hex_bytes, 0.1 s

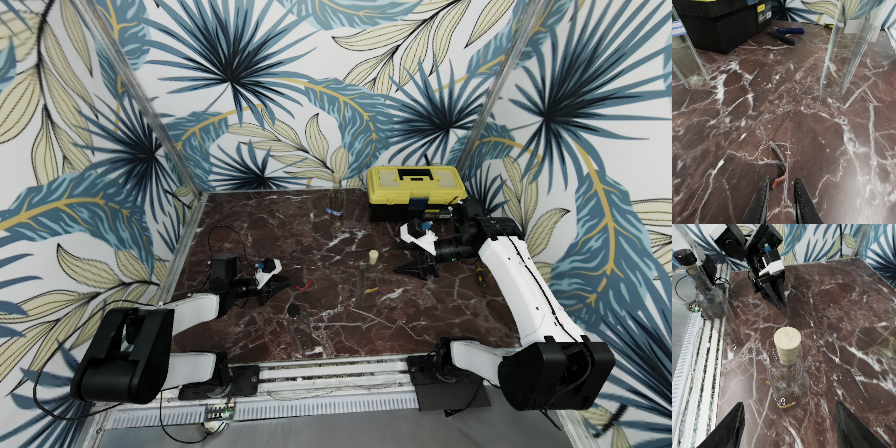R 154 549 334, -86 49 10, 13 1 99, 63. L -154 721 355, 85 39 35, 39 0 -92, 18. Camera 813, 0 78 63, 100 0 0

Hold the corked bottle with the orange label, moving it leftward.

8138158737E87EE7F6512800800800800800800CD0
